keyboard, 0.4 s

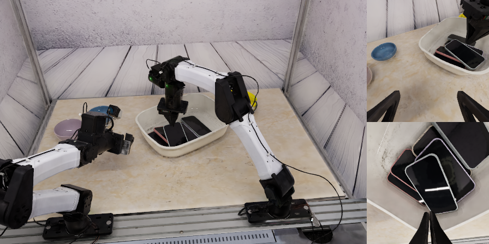R -45 744 978, -3 100 7, 98 5 -21, 0. L -226 715 864, 27 48 84, 94 5 -33, 87. Camera 865, 0 60 80, 100 1 0

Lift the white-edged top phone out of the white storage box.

R> d1 f10 w24 i5 q11 l4 z80
